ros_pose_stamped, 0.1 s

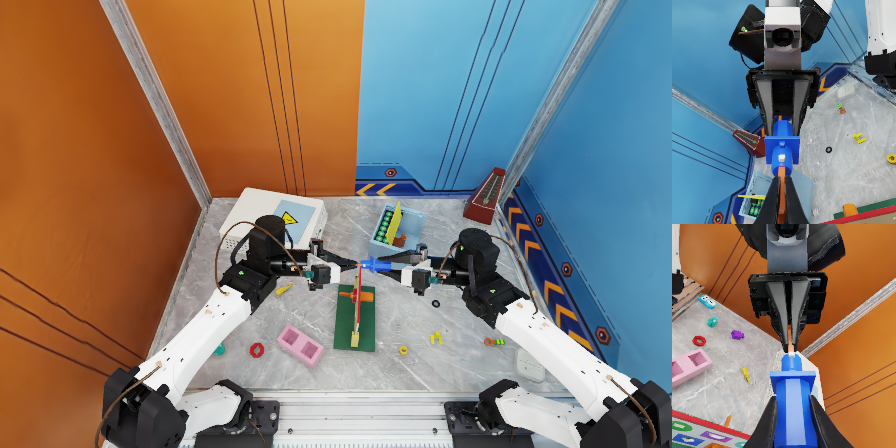R 237 -39 327, 18 98 -12, 72 -5 69, 24. L 233 32 337, 6 -99 -14, -72 6 -69, 5. Camera -127 61 900, 64 0 -77, 0 -100 0
right_pose: {position: {x: 0.2369, y: -0.0388, z: 0.3266}, orientation: {x: -0.353, y: -0.658, z: -0.632, w: 0.206}}
right_gripper: {position: 0.0238}
left_pose: {position: {x: 0.2325, y: 0.0325, z: 0.3371}, orientation: {x: 0.316, y: -0.687, z: 0.610, w: 0.237}}
left_gripper: {position: 0.0047}

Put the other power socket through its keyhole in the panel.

right_pose: {position: {x: 0.2369, y: -0.0388, z: 0.3265}, orientation: {x: -0.353, y: -0.658, z: -0.632, w: 0.206}}
right_gripper: {position: 0.0001}
left_pose: {position: {x: 0.2336, y: 0.0325, z: 0.3372}, orientation: {x: 0.316, y: -0.687, z: 0.610, w: 0.237}}
left_gripper: {position: 0.0225}
